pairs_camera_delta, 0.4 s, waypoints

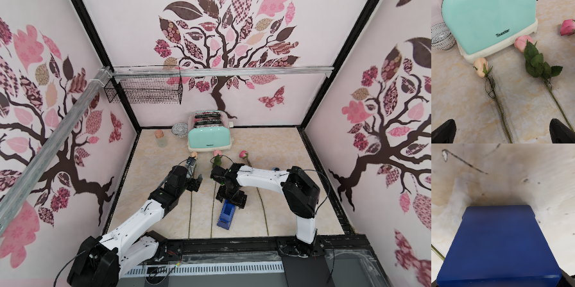R 72 290 840, -1 73 68, 93 26 -26, 88. L -117 139 827, 23 -28 93, 91 40 -11, 88. Camera 884, 0 -64 -77

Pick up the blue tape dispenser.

R: position x=-1 y=+2 z=+15 rotation rx=+1.0 ry=-1.0 rz=+0.8 grip=-1 | L: position x=+0 y=+0 z=+0 grip=+1
